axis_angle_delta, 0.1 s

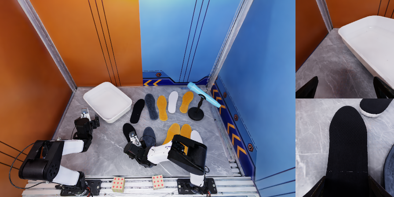R 225 32 13, 65 30 -70, 41 -91 0, 65. L 378 339 105, 89 32 -33, 28 -95 -15, 92. Camera -129 -56 878, 65 0 -76, -1 -100 -1

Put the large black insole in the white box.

right position: -0.2 -0.5 2.2; rotation: 0.19 -0.98 0.10 3.5; gripper: 4.8
left position: 0.3 -3.2 1.7; rotation: -0.59 0.67 0.45 9.7
